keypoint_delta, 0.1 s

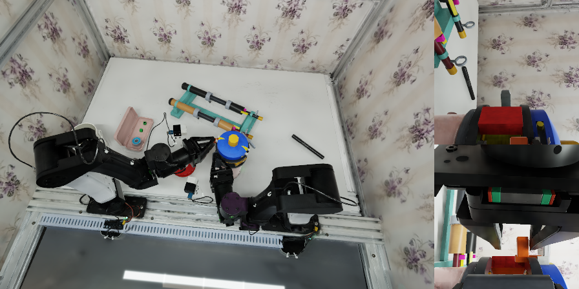R 13 684 329, -21 -2 98, 0 -100 -2, 56. L -7 674 394, 84 2 55, 5 -100 -3, 29. Camera 839, 2 87 50, 100 -2 0

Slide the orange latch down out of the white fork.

R501504501504490499501514500 L504506504499498499502489499
